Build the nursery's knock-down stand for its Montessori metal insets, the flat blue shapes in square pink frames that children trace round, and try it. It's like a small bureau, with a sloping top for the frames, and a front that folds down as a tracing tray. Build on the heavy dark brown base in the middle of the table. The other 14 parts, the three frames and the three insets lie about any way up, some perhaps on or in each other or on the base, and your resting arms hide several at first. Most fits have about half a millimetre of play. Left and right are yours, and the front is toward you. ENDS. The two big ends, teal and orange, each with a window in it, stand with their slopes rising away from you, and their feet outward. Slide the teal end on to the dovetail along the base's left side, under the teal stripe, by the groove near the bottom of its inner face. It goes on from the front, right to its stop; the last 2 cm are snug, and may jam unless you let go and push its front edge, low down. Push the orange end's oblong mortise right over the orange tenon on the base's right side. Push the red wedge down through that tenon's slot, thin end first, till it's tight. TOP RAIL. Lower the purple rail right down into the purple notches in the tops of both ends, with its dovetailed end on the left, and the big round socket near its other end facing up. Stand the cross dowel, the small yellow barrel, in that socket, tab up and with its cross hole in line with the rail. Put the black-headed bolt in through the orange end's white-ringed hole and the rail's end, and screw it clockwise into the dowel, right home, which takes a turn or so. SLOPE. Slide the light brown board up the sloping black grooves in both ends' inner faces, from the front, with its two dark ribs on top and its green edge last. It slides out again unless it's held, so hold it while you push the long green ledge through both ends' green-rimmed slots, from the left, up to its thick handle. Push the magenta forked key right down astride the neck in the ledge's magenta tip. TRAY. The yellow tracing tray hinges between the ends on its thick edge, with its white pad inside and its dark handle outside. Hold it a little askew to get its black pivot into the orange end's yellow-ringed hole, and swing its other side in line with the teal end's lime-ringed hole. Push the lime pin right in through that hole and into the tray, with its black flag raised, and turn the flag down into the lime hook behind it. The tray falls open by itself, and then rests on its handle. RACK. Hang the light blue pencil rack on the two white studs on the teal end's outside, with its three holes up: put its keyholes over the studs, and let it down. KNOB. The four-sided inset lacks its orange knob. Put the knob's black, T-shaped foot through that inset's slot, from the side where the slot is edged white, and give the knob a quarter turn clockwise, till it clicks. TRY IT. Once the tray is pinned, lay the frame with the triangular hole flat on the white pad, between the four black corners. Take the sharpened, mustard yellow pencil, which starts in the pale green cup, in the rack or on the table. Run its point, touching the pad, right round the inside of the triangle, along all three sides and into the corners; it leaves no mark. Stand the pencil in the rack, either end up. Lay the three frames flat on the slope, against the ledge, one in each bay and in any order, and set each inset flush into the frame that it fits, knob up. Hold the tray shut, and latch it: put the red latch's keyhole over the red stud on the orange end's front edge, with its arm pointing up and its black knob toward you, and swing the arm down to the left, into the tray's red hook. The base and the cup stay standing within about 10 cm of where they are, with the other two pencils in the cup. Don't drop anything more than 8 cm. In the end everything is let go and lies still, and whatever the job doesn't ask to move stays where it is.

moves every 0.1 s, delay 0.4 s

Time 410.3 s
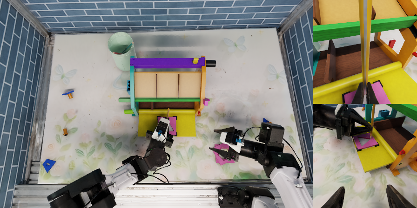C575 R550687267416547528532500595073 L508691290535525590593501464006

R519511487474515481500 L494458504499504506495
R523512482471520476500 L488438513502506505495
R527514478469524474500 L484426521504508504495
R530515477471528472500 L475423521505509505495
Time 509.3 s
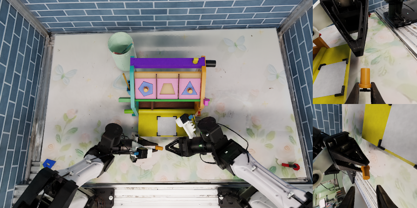C575 R508688261413550496548586516032 L498697262594534499490525404018

R485509507502503500500
R488507507502503500500
R490505507503503499500
R493502508503503499500
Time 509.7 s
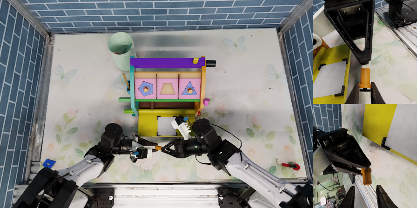C575 R503692259413549493548586516032 L498697262594534499490525404018

R495501508503503499500
R497500509503503500500
R498499509503503500500
R498499508503503500500
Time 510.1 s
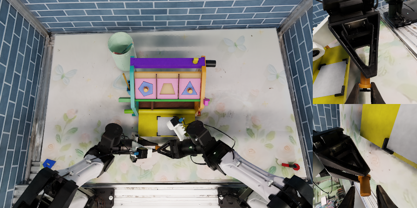C575 R500694258414550492548586516032 L498697262594534499490525404018

R498499507502503499500
R499500507502503499500
R499500506
R499499505
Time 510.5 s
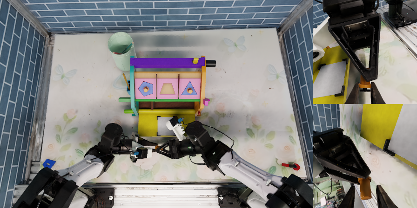C575 R500694259413549493548586516032 L498697262594534499490525404018

R499499504
R499498503
R499498502
R499497501
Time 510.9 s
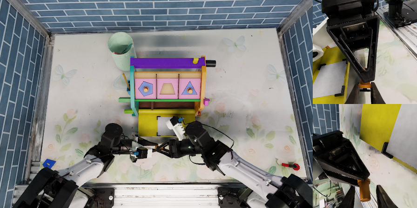C575 R500694260414551496549586516032 L498697262594534499490525404018

R499498501
hold
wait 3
R500500500500500500467
R500500500500500500467
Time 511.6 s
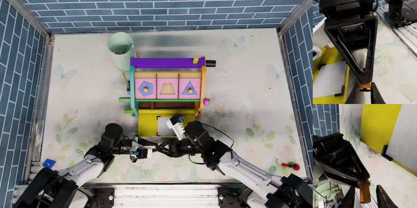C575 R500694261414550496549586516032 L498697262594534499490525404018

R500500500500500500487
R500500500500500500487
R500500500500500500487
hold
hold
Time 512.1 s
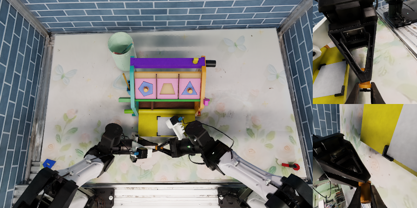C575 R499694261414550496549586516013 L498697262594534498490524404018

hold
hold
L501500500501500500515
L501500500501500500515
L500500501501500500513
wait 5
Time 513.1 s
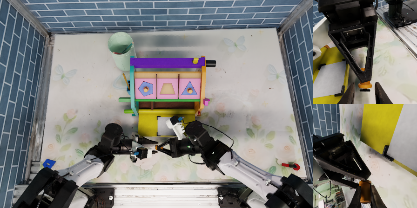C575 R499694261414550496549586516013 L498697262594534499490525404031

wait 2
L493497500500500500529
L485494500499500501529
L475492499498500501515
L469491496497500501500
L463496496495495506500
L458501497493490511500
L455503495491486514500
